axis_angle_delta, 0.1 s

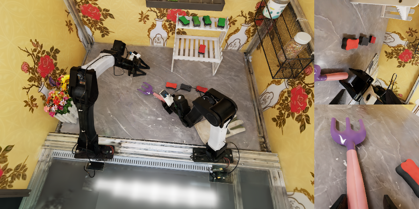R 321 -61 27, 72 52 -46, 67 -70 26, 43. L 436 56 148, 1 -89 -46, 12 -45 88, 50. Camera -171 -36 897, 46 2 -89, 3 -100 -1

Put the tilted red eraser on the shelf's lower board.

right position: -0.7 0.2 0.0; rotation: 0.33 0.69 0.65 2.2; gripper: 4.4
left position: 0.0 0.0 0.0; rotation: -0.85 -0.49 -0.18 0.1; gripper: 5.0
